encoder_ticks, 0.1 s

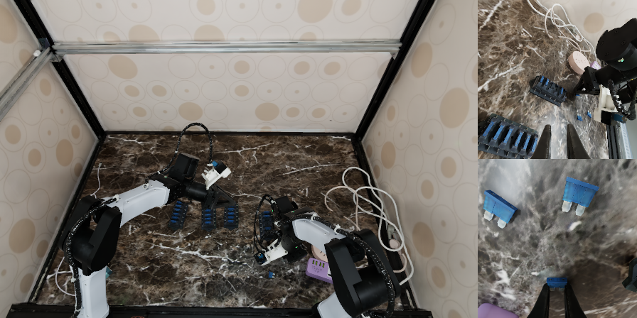R joints 19 90 43 -43 0 -94, 219 -231 13, 0 0 -100, 92 38 0, 16. L joints -29 117 80 -14 55 6, 350 -50 136, -9 -89 -44, -80 -20 57, 15. Camera -100 -74 929, 62 -1 -79, -2 -100 -1
2266,3070,2536,1560,2053,983,16,1715,3383,2959,1885,2677,2120,15

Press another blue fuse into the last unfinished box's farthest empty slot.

2265,3071,2533,1546,2052,982,10,1715,3383,2959,1885,2677,2120,16
